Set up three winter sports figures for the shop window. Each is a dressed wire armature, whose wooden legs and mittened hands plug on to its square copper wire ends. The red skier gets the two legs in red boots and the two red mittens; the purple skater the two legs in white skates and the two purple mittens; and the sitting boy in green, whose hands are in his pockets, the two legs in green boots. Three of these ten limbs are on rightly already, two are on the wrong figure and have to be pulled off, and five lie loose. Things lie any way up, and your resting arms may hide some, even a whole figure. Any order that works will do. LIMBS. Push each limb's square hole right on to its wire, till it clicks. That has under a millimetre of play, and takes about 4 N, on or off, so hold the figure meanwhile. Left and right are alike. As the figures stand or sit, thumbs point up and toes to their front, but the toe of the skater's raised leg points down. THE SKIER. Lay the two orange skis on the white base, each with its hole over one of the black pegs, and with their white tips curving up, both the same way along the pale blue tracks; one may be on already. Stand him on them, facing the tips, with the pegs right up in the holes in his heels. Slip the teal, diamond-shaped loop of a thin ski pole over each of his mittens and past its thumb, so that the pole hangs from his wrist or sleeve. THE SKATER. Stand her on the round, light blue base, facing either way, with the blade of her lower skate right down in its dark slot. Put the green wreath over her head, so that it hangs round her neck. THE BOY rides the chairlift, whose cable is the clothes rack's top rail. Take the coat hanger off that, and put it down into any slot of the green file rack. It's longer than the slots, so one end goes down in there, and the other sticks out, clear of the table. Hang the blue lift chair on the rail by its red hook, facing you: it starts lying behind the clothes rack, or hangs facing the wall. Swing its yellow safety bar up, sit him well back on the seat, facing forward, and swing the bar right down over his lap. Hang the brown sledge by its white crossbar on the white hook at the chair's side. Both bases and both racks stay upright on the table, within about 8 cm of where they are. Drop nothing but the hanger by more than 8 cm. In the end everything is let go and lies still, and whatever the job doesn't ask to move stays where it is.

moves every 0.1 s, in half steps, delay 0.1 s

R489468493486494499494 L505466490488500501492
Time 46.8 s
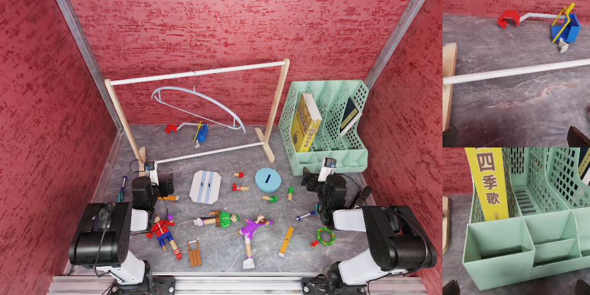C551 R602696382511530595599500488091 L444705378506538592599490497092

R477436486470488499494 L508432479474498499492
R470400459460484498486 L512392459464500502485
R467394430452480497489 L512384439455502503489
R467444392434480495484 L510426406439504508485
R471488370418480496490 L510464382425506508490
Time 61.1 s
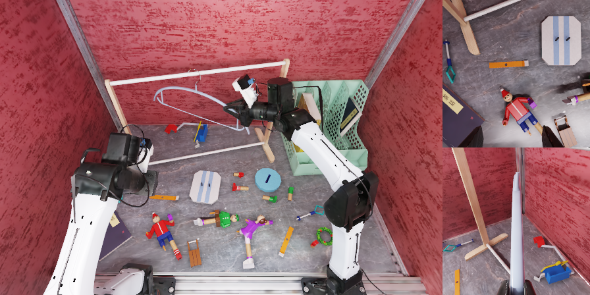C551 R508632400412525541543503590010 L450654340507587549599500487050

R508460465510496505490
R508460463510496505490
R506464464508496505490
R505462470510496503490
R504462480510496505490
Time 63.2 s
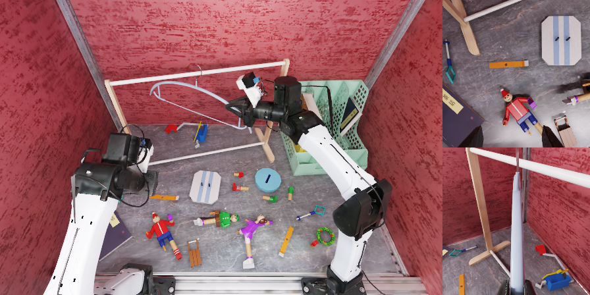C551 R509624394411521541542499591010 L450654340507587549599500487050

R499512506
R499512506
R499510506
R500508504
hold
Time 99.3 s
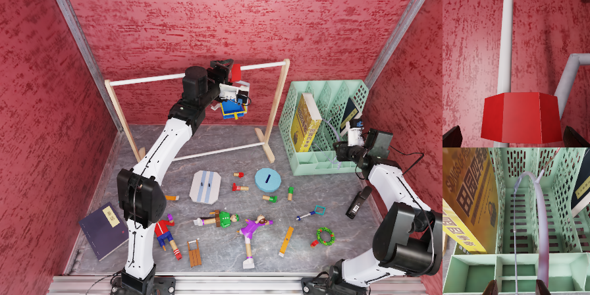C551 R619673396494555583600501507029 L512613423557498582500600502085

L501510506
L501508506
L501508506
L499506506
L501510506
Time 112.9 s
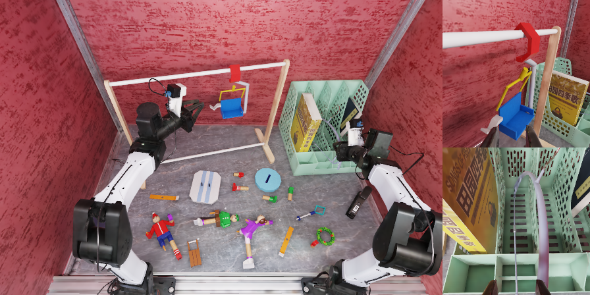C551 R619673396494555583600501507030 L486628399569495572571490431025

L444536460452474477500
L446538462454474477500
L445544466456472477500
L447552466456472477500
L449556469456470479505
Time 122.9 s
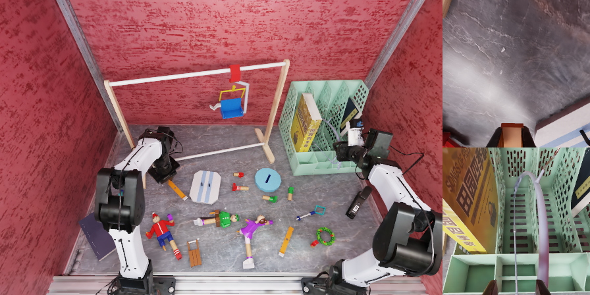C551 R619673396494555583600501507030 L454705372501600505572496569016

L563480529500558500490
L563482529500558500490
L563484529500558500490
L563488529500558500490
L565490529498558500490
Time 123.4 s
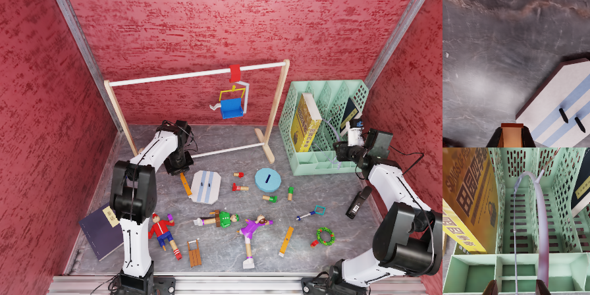C551 R619673396494555583600501507030 L467704379502600504591497541016

L568496527498558502490
L568500527498560502490
L562508522498556502490
L552510519498550502490
L541510514498542502490
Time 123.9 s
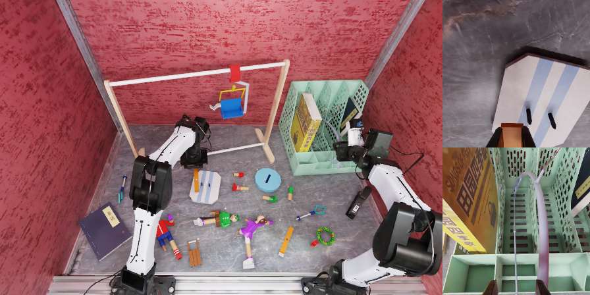C551 R619673396494555583600501507030 L480706385502600502600498509016

L527502511500530500490
L517504508500522500490
L511504507502516498490
L511508507502514498490
L511510509502512498490
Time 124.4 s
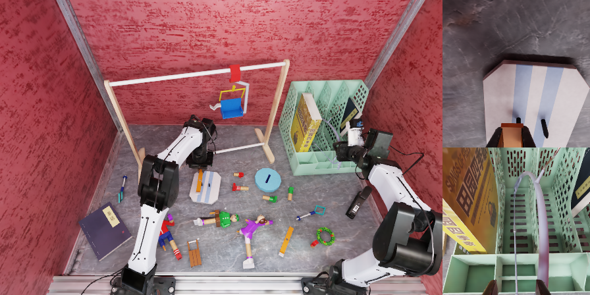C551 R619673396494555583600501507030 L484709386501600500600499494016

L513514509502512498490
L513518507502510498490
L515516510502510498490
L511512507502508498490
L510508505502508498490
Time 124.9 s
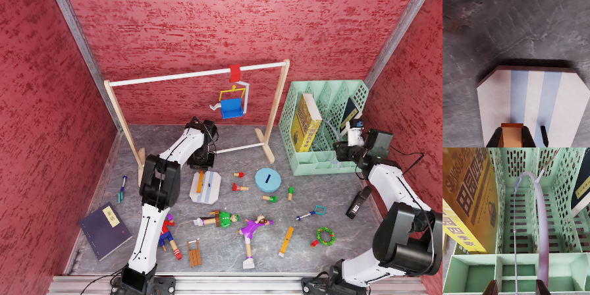C551 R619673396494555583600501507030 L485712387501600500600499491016

L508502505502506498490
L506500505502506498490
L506500503502506498490
L506500503502506498490
L506500503
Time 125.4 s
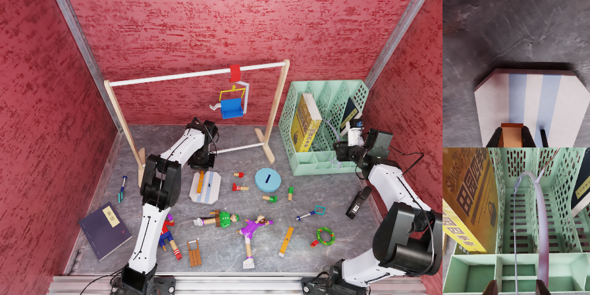C551 R619673396494555583600501507030 L486712387501600500599499490016

L504500500
hold
hold
hold
hold
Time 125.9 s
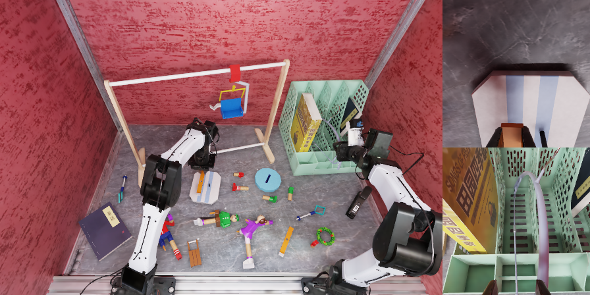C551 R619673396494555583600501507030 L486713387501600501599499487016

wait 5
L502502500
L502508502
L504512502
L504516504502498500490
L504514502
L504510502
L504504502
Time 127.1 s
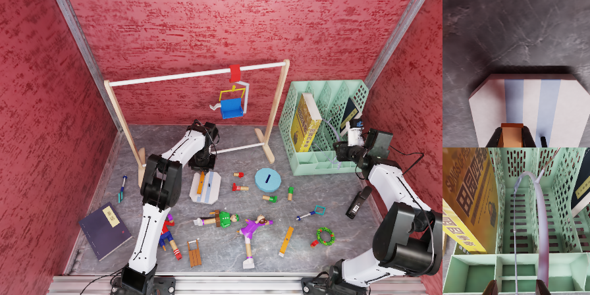C551 R619673396494555583600501507030 L486715387501600501599499487017

L504502502
hold
hold
hold
hold
hold
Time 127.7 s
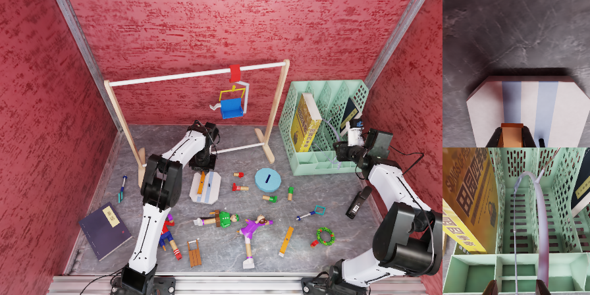C551 R619673396494555583600501507030 L487715387501600502599499487017

hold
hold
L500510500
L498516500
L498520500
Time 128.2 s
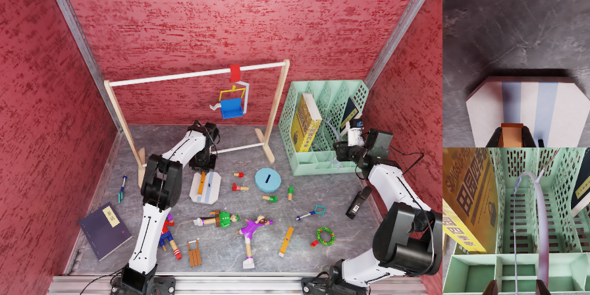C551 R619673396494555583600501507030 L487715387501600502599499488017

L500522502
L500522504
L500524504
L500522502
L500516504
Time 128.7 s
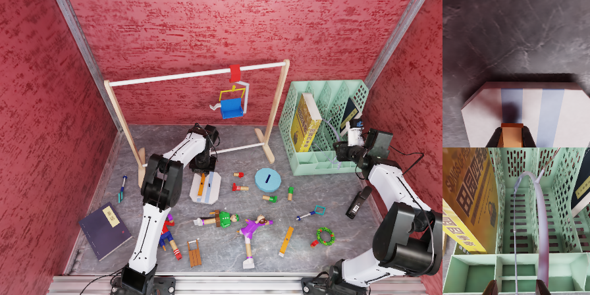C551 R619673396494555583600501507030 L487719387501600502599499488017

L500512502
L500508502
L500506502
L500506502
L500506502
L500504502
hold
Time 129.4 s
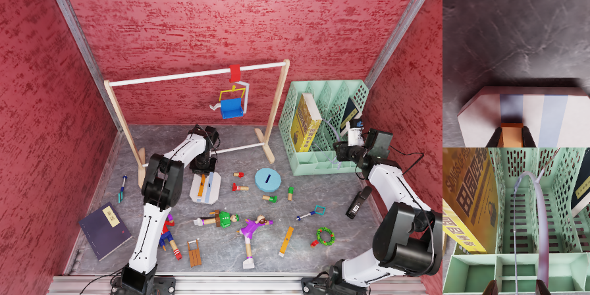C551 R619673396494555583600501507030 L487720387501600501599499488017

hold
hold
L500500502502500500514
L500500502502500500507
L500500502502500500505
hold
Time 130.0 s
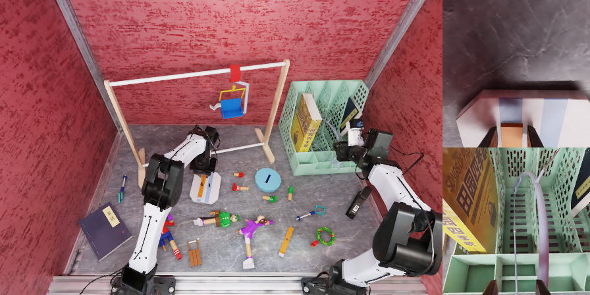C551 R619673396494555583600501507030 L487721388501600502599499488025

L498498498
L498498496
L498498498
L498498498
L498496500
L498496500
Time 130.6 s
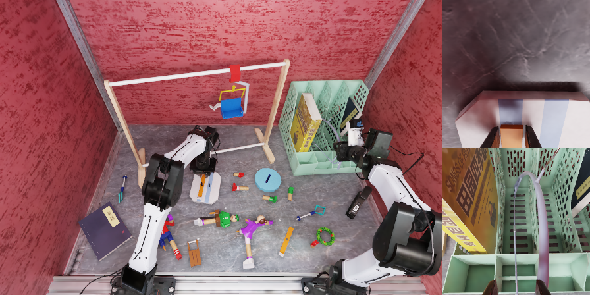C551 R619673396494555583600501507030 L487721388501600502599499488023

L498496500
L500496500
L500496500
L500494502
L500496502
L500496502
L500496502
L500496502
L500496502
L500496502
L500470500
L500446500
L507410491
L514380481502502498500
L530372447500506498500
L543374418496510500500
L551390395494514499500
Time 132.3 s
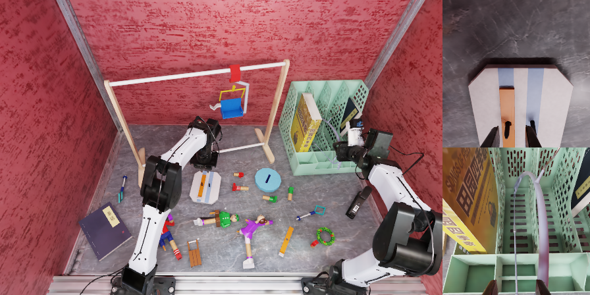C551 R619673396494555583600501507030 L490706385502600503599499486023

L554402387494514499500
L550416385494514499506
L546424382494512499506
L548432382494514499506
L552438383496514500500
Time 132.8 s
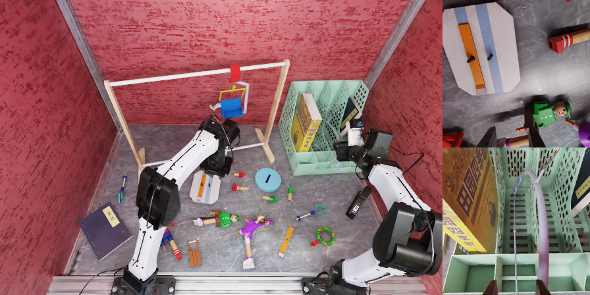C551 R619673396494555583600501507030 L502687365503600504597498474029

L560444384498516500505
L564452384498516500500
L575464393498516498506
L584472404500514498505
L597486419502510496506
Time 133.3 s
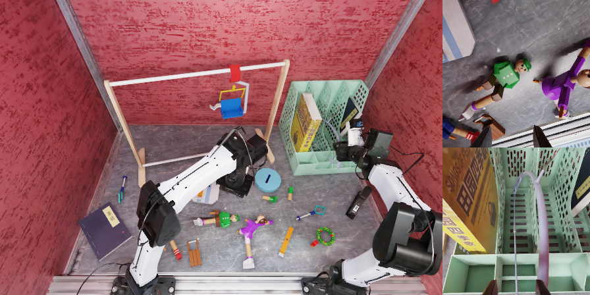C551 R619673396494555583600501507030 L518678342504600503591498460037

L606504428502508496500
L609540441498506502505
L608564447495504506500
L605578453495502506500
L603582454
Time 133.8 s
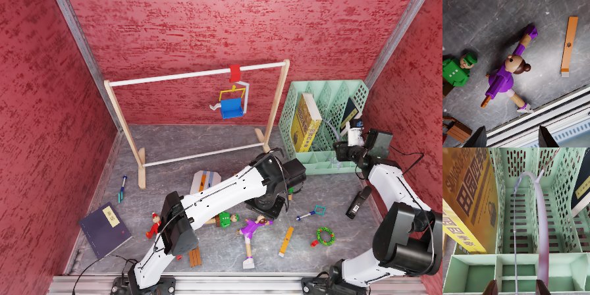C551 R619673396494555583600501507030 L539680326507600504587496451045

L597588458498498504500
L595596459498498504500
L584604462496498504500
L574612463495498506500
L553604473496496504500
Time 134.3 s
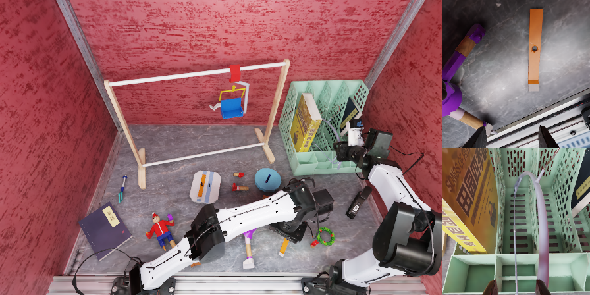C551 R619673396494555583600501507030 L557698316503600502586498449045

L542594482
L525562491
L517542496
L512530497
L506526497
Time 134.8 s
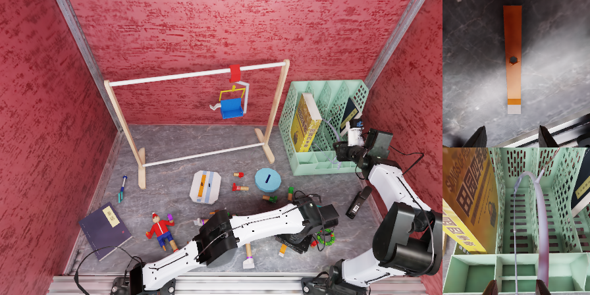C551 R619673396494555583600501507030 L562709313503600502586498450045

L502526496
L500526496495500506500
L500524496495500506500
L500516496
hold
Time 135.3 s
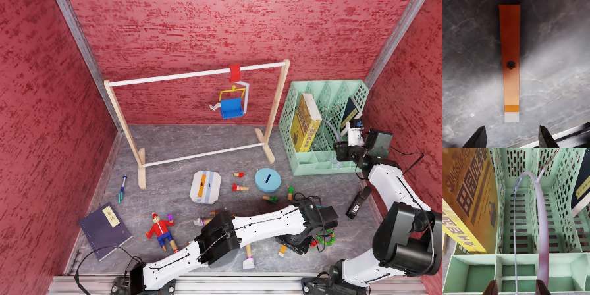C551 R619673396494555583600501507030 L563713313502600500587499450045

L502488500
L502488502
L498490500
L496494500
L496496500
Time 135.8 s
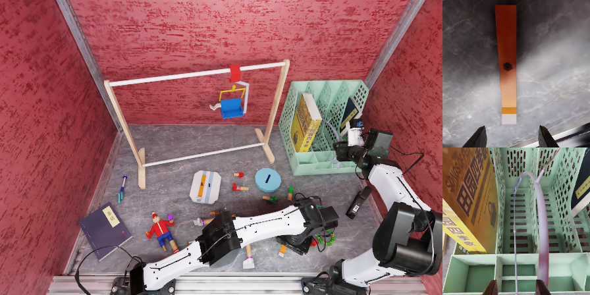C551 R619673396494555583600501507030 L564712313502600500587498450045

hold
hold
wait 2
L500514502
L498530504
L498532504502500498500
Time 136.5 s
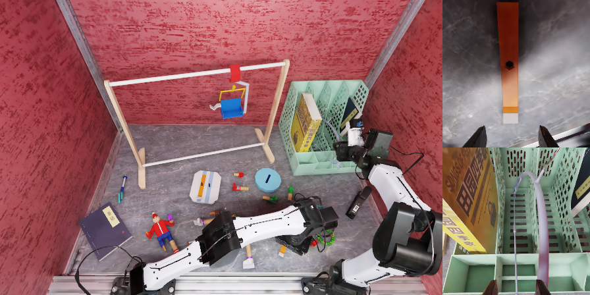C551 R619673396494555583600501507030 L563714313501600500587499450045

L504524504503500494500
L515506510505498488500
L517498510505498486500
L515494510505498488500
L511496509505498490500
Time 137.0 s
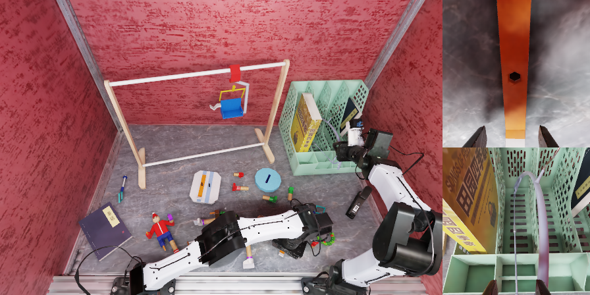C551 R619673396494555583600501507030 L561722312498600499587501450045

L511498509503500492500
L509502507503500494500
L507502507503498494500
L505504507503500494500
L503502506
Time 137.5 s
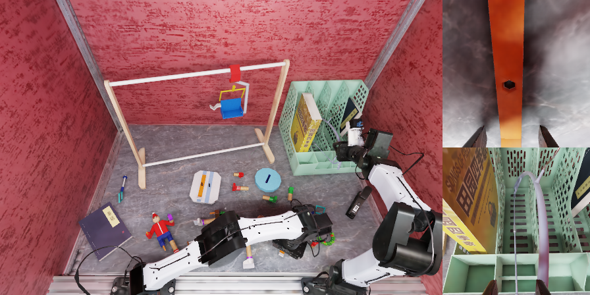C551 R619673396494555583600501507030 L562723312500600500587499450045

L503496506
L505494507
L503494506
L503494506
L501494506
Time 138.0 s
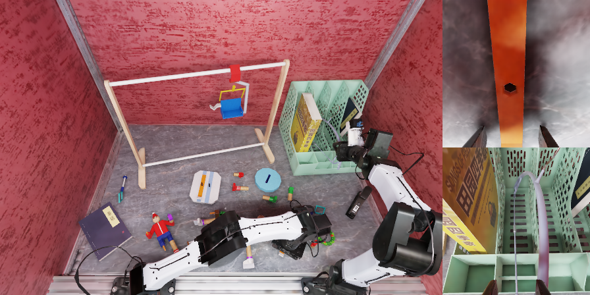C551 R619673396494555583600501507030 L562724312500600500587499450045

L501494506
L501494506
L501494506
L502494504
L502494502
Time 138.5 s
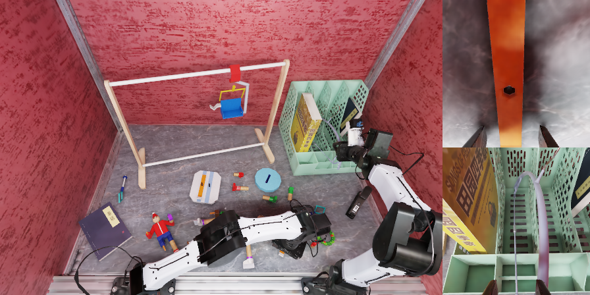C551 R619673396494555583600501507030 L563724313502600500587498450045

L500494502
L500494500
L500496500
hold
hold
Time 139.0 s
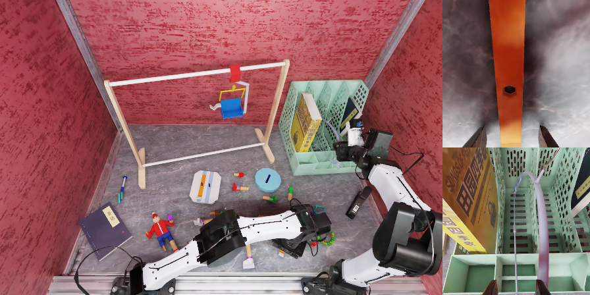C551 R619673396494555583600501507030 L563723313503600500587498450045

hold
hold
L500502500500500502460
L500502500500500502460
L500502500500500502476
hold
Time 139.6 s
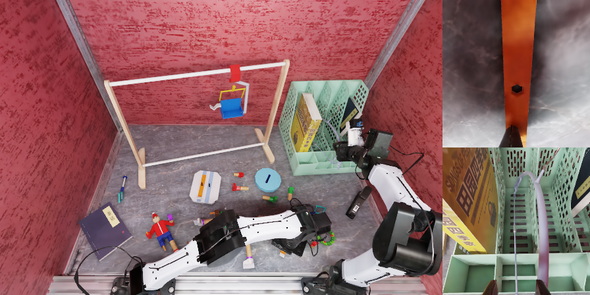C551 R619673396494555583600501507030 L563723313503600501587498450000

L500504498
L498506498
L498508498
L498510498
L498510498
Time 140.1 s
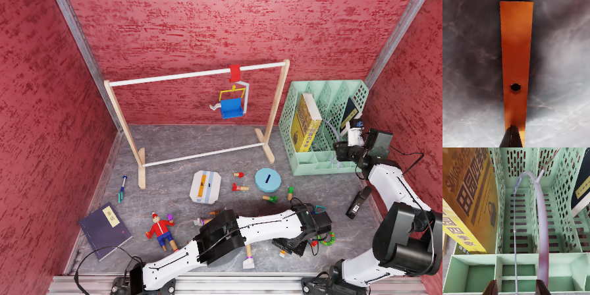C551 R619673396494555583600501507030 L563722313503600501587498450000

L498510498
L498510498
L498510498
L498510498
L498510498
L498508498
L500504500
hold
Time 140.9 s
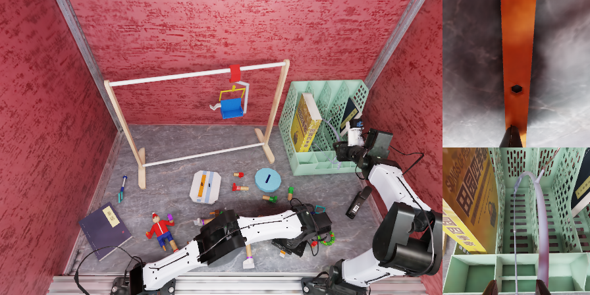C551 R619673396494555583600501507030 L563723313502600501587498450000

hold
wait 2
L500500500500500498540
L500500500500500498540
L500500500500500500532
L498500498500500500508
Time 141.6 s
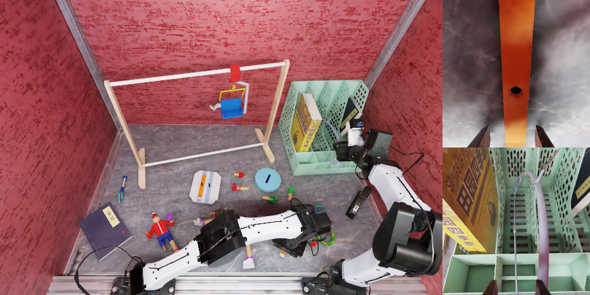C551 R619673396494555583600501507030 L563723313502600501587498450041

L498500498
hold
hold
hold
hold
